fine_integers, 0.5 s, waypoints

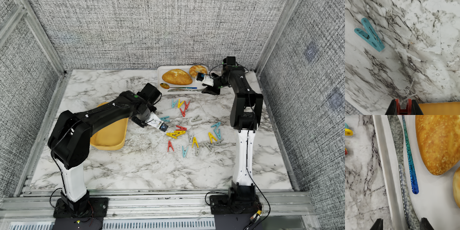R 574 -235 53, 33 55 -76, 94 -18 28, 35. L 362 57 89, 36 -7 -93, -76 56 -33, 15. Camera -158 -32 886, 56 -3 -83, -2 -100 2
57365,-23507,5296,-20487,-18741,-9693,3474,36164,5655,8904,-13034,25106,-3290,1517

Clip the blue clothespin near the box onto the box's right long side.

52009,-17300,7859,-25655,-7056,-4829,4266,36854,12110,20570,-18832,18256,-11235,0
